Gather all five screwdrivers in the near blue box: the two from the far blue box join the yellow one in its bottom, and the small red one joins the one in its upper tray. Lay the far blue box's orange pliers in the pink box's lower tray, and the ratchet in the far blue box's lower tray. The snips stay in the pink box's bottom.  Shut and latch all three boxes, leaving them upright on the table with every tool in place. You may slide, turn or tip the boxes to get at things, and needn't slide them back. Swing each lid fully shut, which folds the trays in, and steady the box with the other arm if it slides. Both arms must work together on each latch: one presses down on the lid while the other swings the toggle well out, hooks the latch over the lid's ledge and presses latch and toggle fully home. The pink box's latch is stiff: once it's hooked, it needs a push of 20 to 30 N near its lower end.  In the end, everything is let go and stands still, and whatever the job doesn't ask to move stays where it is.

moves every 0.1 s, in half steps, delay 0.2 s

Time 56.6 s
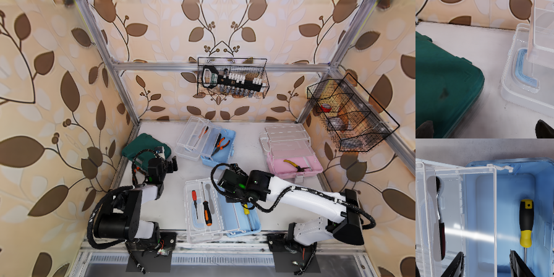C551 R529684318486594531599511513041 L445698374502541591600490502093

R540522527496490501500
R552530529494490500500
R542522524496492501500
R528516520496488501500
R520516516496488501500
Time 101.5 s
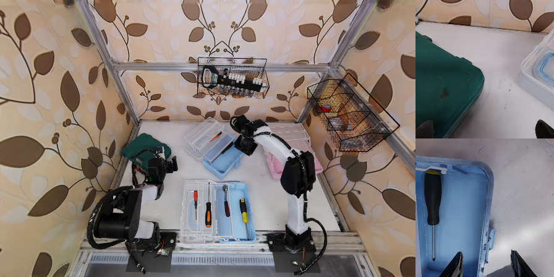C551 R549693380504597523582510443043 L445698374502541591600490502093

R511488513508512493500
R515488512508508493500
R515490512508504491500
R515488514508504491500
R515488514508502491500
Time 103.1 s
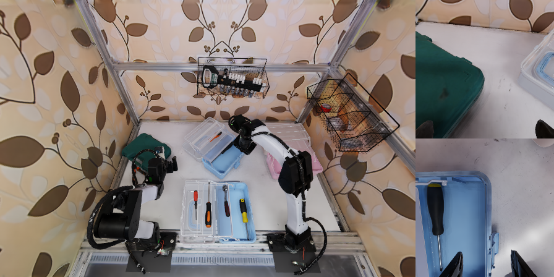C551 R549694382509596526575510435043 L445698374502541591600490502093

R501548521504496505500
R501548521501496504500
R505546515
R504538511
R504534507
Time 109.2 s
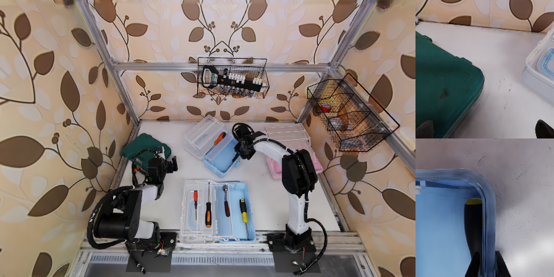C551 R550709387502594534576521439010 L445698374502541591600490502093

R506516485487504492531
R506514485490504495523
R503500491495504497500
R501492497
R499492498
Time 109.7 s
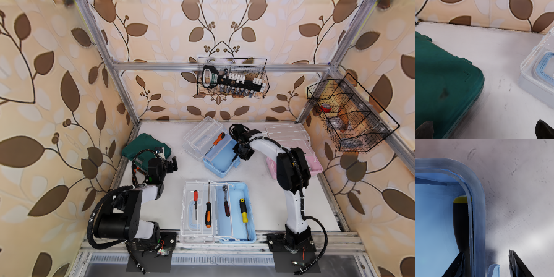C551 R550712386507596527577511437039 L445698374502541591600490502093

R498492501
R498492501
R498496501
hold
hold
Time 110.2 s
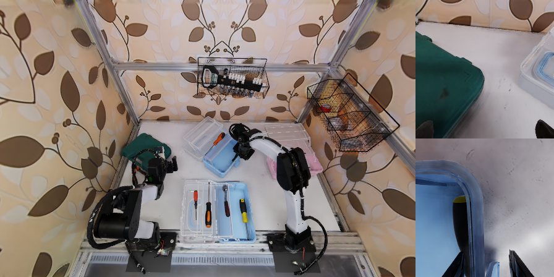C551 R550711386508596526576511436039 L445698374502541591600490502093

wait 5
R501484496
R499468490
R495446485
R496428480
R496412476
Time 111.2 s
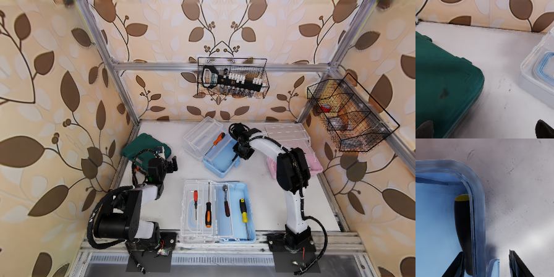C551 R550709385508596526576511436039 L445698374502541591600490502093

R499400473
R491394473504502505500
R483398474503500508500
R460418482501498516500
R439438487497496524500
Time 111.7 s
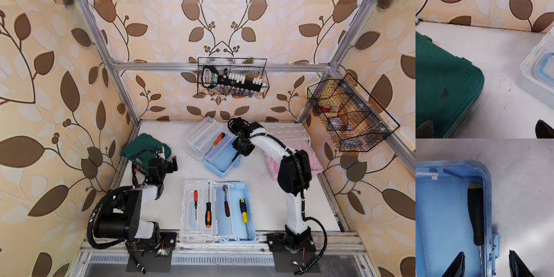C551 R547696383507596527576512437039 L445698374502541591600490502093

R434456490495496529500
R420472495494496532495
R418490495490494533495
R419496497489494531500
R439498495489494525500
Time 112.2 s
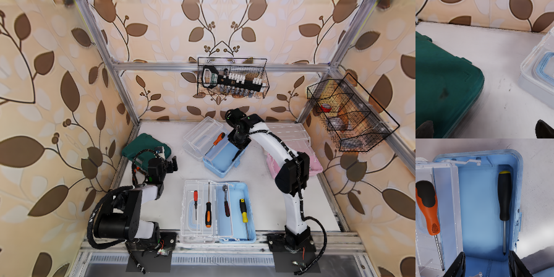C551 R536683384494595530575524439037 L445698374502541591600490502093

R448494496491496524500
R454492496492496521500
R455492498494496521500
R456494495496496518500
R460498494494496515500
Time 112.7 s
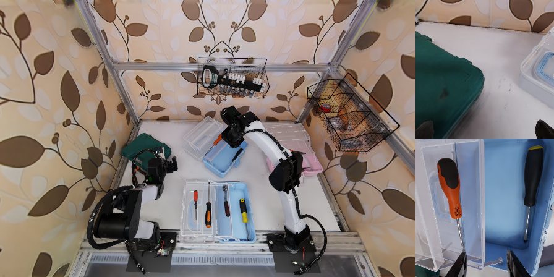C551 R526681385481594528573532440035 L445698374502541591600490502093

R465498497494496515500
R468498500496496514500
R473500496494496513500
R472498499496496512500
R472498499496496512500
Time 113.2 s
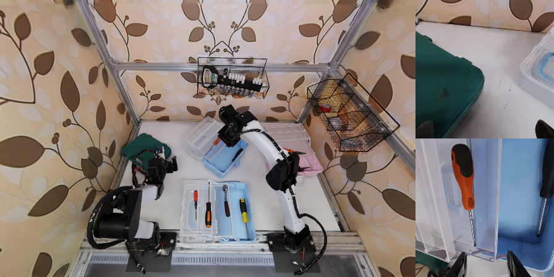C551 R521680386475593527571536440035 L445698374502541591600490502093

R480500496495496510500
R485502494496498508500
R490504495496498506500
R490504495496498506500
R490504495496498506500
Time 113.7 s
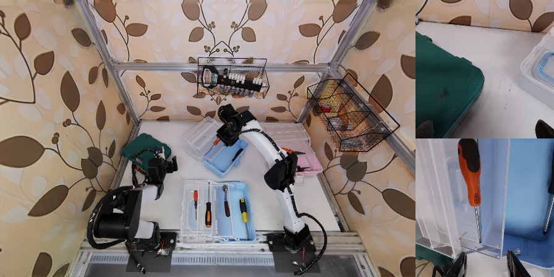C551 R518680386472592527570538440035 L445698374502541591600490502093

R491504497497498505500
R493504498
R496504499
R498504501
hold
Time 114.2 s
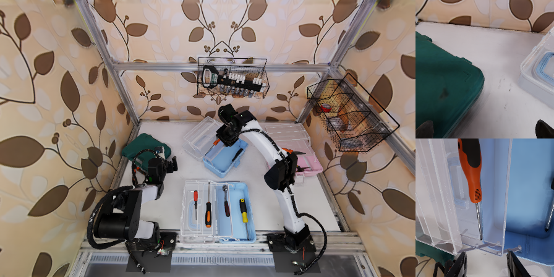C551 R517680385470592525570539440035 L445698374502541591600490502093

hold
hold
hold
hold
hold
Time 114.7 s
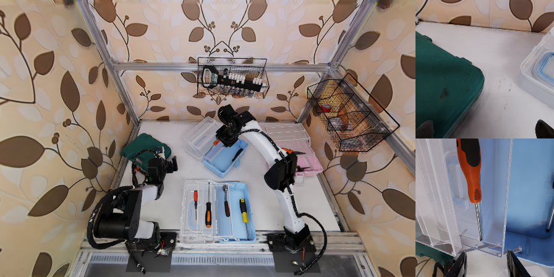C551 R517680385470592525570539440035 L445698374502541591600490502093

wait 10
R501514521503494503500
R500530544507490508500
R500544563510484511504
R498556577511482513500
R494562571508484512500
R487568557505484509500
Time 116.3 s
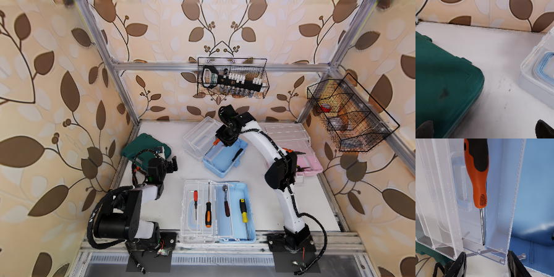C551 R517683390466590526571543444037 L445698374502541591600490502093

R481562538504488507500
R477554527504490505500
R480540517501492504500
R485530513501494504500
R487528511501494502500
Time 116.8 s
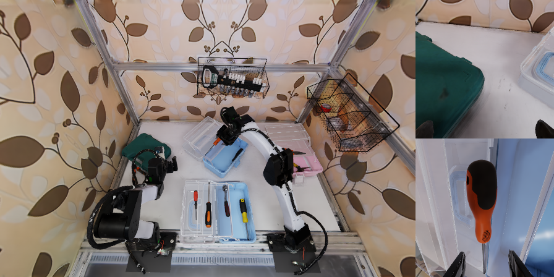C551 R517692398461588528571547448038 L445698374502541591600490502093

R487530511
R486532509
R484538509
R484542509
R484542509
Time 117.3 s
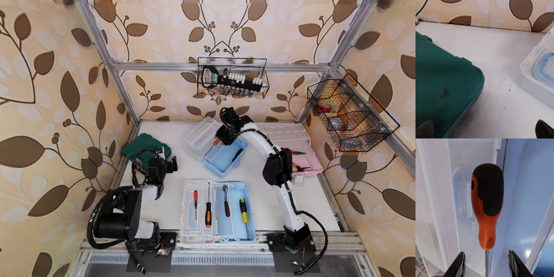C551 R516693399460587529571549449038 L445698374502541591600490502093

R484538509
R482534510
R483530512
R481530513
R485526511501498502494
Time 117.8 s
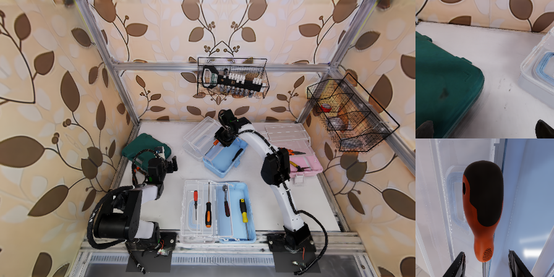C551 R514698400461588527572548449038 L445698374502541591600490502093

R487520511501498502494
R489514510501498504488
R490516509501498502491
R490516509501498502471
R492516507499498503475
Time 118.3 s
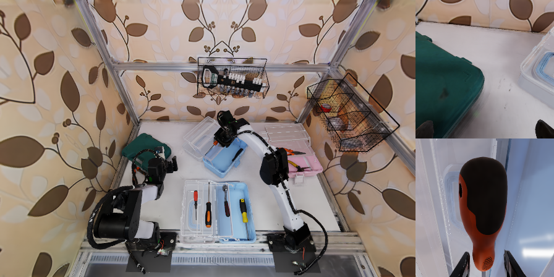C551 R513700400460588527572548450027 L445698374502541591600490502093

R494518506498498501480
R494518506498498501481
R496518506498498501481
R498516501
R500516500
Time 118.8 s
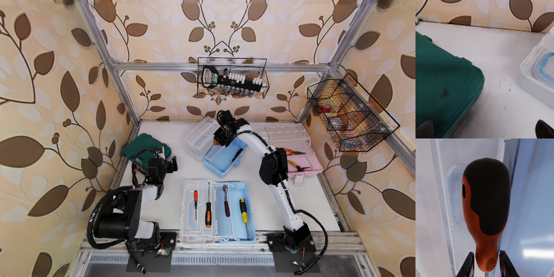C551 R512700401459587528571549450020 L445698374502541591600490502093

R502516499
R501516497
R503516497
R505516496
R504516494
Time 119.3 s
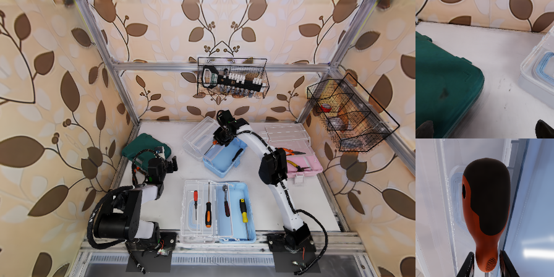C551 R512700402458586528571550451020 L445698374502541591600490502093

R504516494
R504516494
R504516494
R511498490
R518480485
R529460478
R539438470
R544414462
R553390455
R556382439502496499490
R555378425505492503490
R539384439513492506490
R527392434516488510490
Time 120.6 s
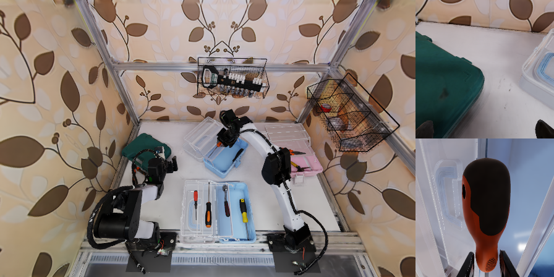C551 R519697395462590521574543449020 L445698374502541591600490502093

R520412428516484510490
R521424417516480510490
R509422444518484511490
R505416450521482514490
R503414446524482515490
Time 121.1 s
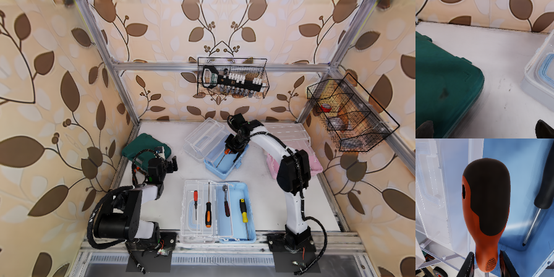C551 R528693379464592514579538452020 L445698374502541591600490502093

R512420427521480514490
R505420446521484514490
R504420448524482515490
R506428443521480514490
R515434424519478513490
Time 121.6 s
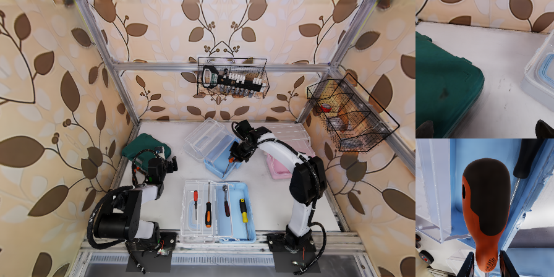C551 R531691366461592510583540460020 L445698374502541591600490502093

R506432443519484513490
R506432441519484513490
R508438436519482513490
R517444418516480511490
R512444439516484511490
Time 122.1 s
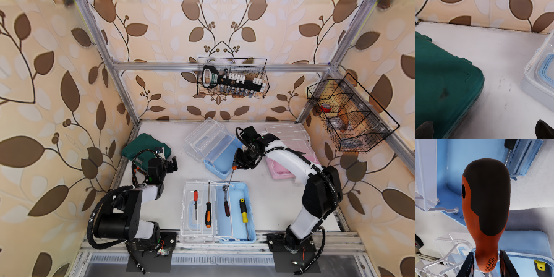C551 R535690353459591508586541469020 L445698374502541591600490502093

R512444439515482512490
R512450433514482510490
R520456413511478509490
R513452430511484509490
R513452432512484511490
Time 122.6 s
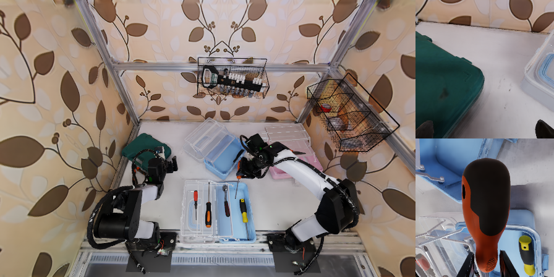C551 R539688340458591504588542479020 L445698374502541591600490502093

R516458427512482511490
R522464415509480510490
R517462431509484510490
R512462441509486510490
R510466448509488510490
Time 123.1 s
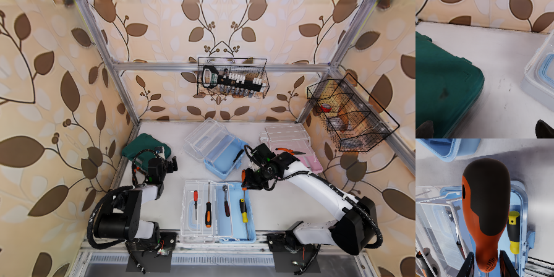C551 R543687326457590501590542489020 L445698374502541591600490502093

R510468448507488508490
R510468454508490510490
R506468462508492510490
R506472466508494510490
R503470472509494510490
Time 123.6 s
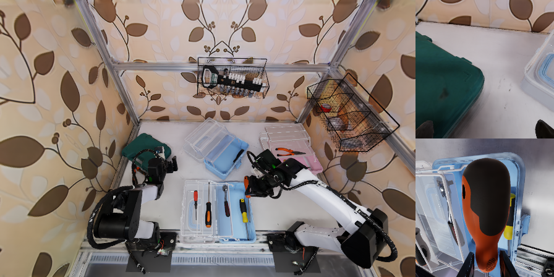C551 R546686318457590498590542494020 L445698374502541591600490502093

R504470473509494510490
R504470473509494510490
R506470473509494510490
R503472478508496510490
R501472485508496510490
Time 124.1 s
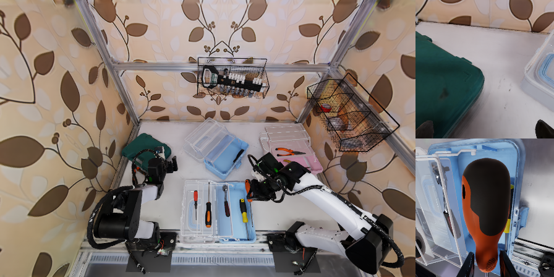C551 R547686314458590496591542497020 L445698374502541591600490502093

R499472490508498510490
R499472490509498510490
R499472492509498510490
R499472492509498510490
R498476494507500508490
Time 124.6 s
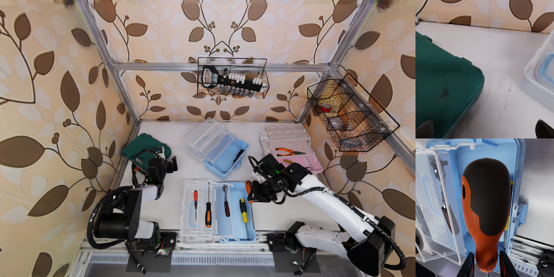C551 R547686312457590496590543498020 L445698374502541591600490502093

R499484496504500507490
R497492499
R498494501
R499496503
hold
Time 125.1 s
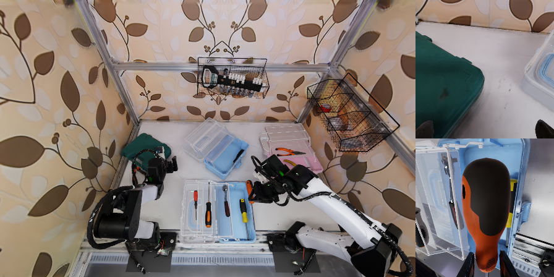C551 R547683311454589498589546500020 L445698374502541591600490502093

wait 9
R484524501
R470550499
R473554501
R472568503
R464572512501506497490
R470564512
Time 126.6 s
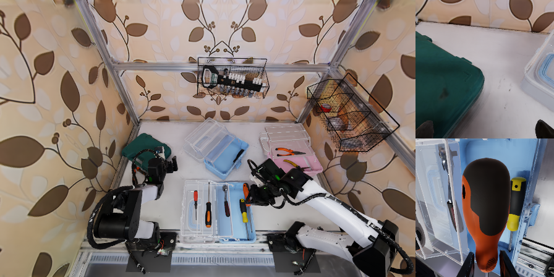C551 R544687310453588497588547502020 L445698374502541591600490502093

R468570513503506497490
R465570516506506498490
R470560512504504499490
R472562511504506499490
R473554513504506501490
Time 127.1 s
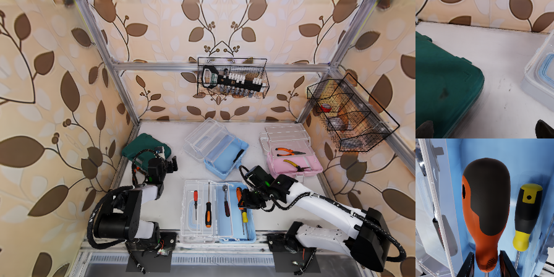C551 R538699309454588496589547502020 L445698374502541591600490502093

R478548509504506499490
R482548510503506497490
R484542509504506499490
R487544506503504497490
R495536504503504497490
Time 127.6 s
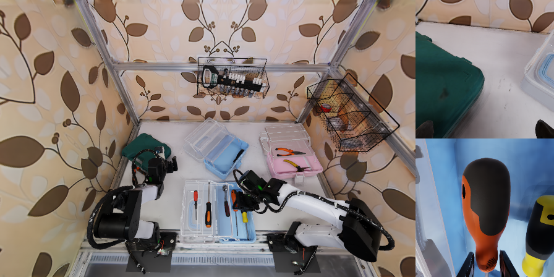C551 R533707310453588497588547501020 L445698374502541591600490502093

R495532504503504497490
R497532503503504497490
R499534503503504495490
R500536500500504494490
R500536500500504494490
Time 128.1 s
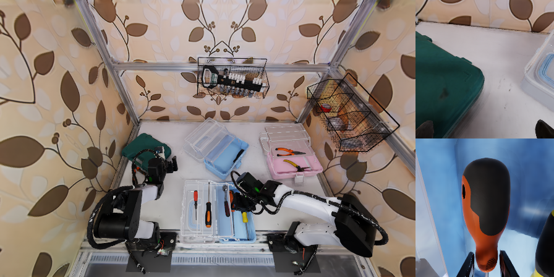C551 R530710311452587498587549502020 L445698374502541591600490502093

R498536501503504495490
R503532501503502495514
R507526502503502495509
R507520502503504495507
R510522499500504494500
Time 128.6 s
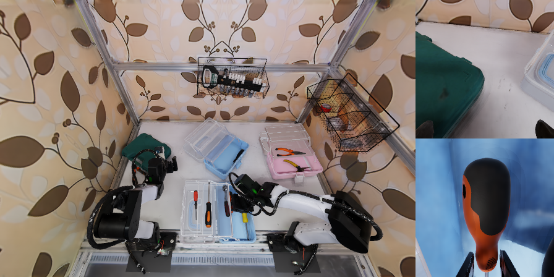C551 R528713310451587498587549502026 L445698374502541591600490502093

R512522498499504492500
R514524497499504492500
R513522496499502492500
R509516497498502494500
R506510498
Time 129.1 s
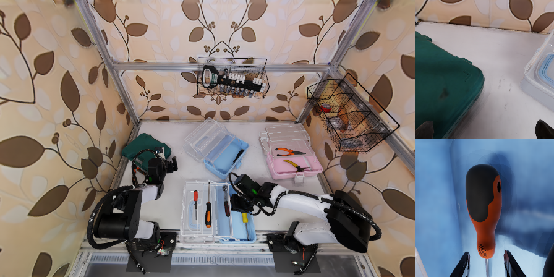C551 R528714311452588499588548501029 L445698374502541591600490502093

R505510496
R505510496
R505510496
R505510496
R505510496
R505510496
R505510496
R505510496
R513494496
R522478497
R532458496
R537436496
R540414501
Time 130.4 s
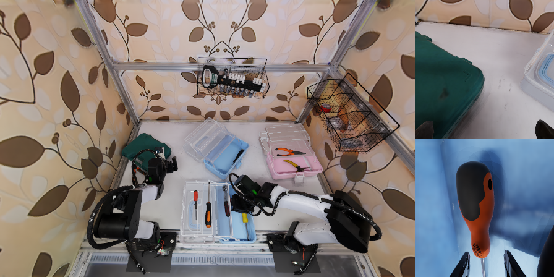C551 R530714310454589499589546500029 L445698374502541591600490502093

R545400502
R551392496500494500500
R557390487497492499500
R555392482494490496500
R553396481492490494500
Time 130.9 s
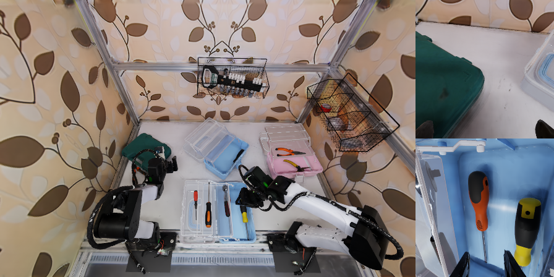C551 R537700313453588503588547499029 L445698374502541591600490502093

R510422486492490482500
R472448492492492471500
R466474494493494473500
R463486508494502470491
R468484513499508471491
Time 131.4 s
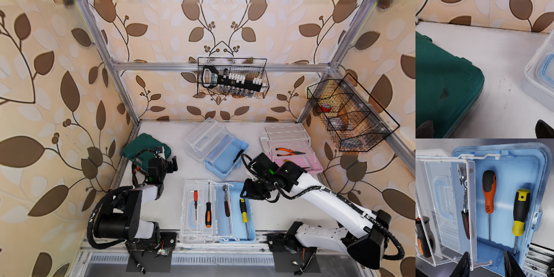C551 R538682314460592500591540504029 L445698374502541591600490502093

R458474520503506472495
R473478513502504480500
R487482511500506481500
R492484507500506481500
R485482505501504483500
